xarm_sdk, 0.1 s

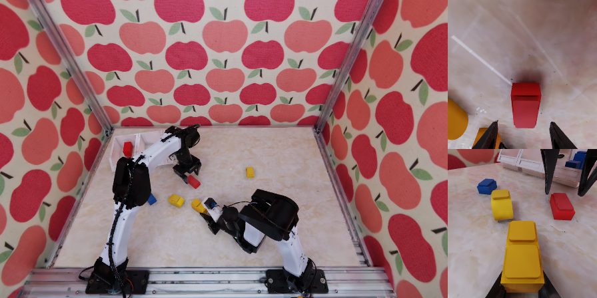R 247 18 18, 57 74 -35, 79 -61 0, 31. L 395 86 48, -13 -12 -98, 74 -67 -1, 57. Camera -132 -66 873, 64 1 -77, 0 -100 -1
right.set_servo_cartesian([247.2, 18.2, 18.2, 179.9, -69.6, 52.5])
right.set_gripper_position(280)
left.set_servo_cartesian([394.6, 85.8, 47.6, -179.2, 10.2, 48.1])
left.set_gripper_position(514)

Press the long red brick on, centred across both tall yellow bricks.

right.set_servo_cartesian([247.1, 18.0, 18.2, 179.9, -69.6, 52.5])
right.set_gripper_position(134)
left.set_servo_cartesian([396.5, 84.8, 34.6, -180.1, 9.9, 47.9])
left.set_gripper_position(520)
